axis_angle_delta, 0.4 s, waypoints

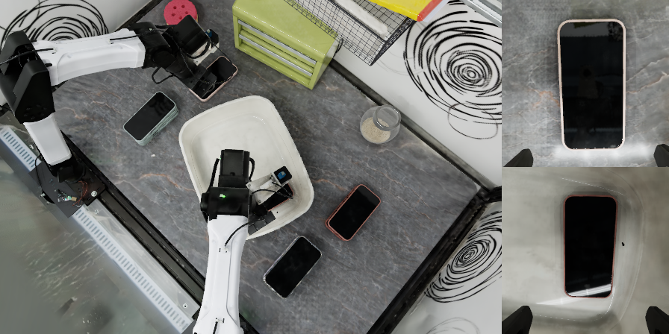R 275 -125 113, 29 -7 -95, -27 -96 -1, 93. L 427 229 74, 32 0 -95, 0 -100 0, 94. Camera 187 -200 902, 18 17 -97, 68 -73 0

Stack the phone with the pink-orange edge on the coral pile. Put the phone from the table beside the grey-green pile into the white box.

right position: -0.4 0.1 -2.2; rotation: -0.61 -0.45 -0.65 3.0; gripper: 9.4
left gripper: 9.4
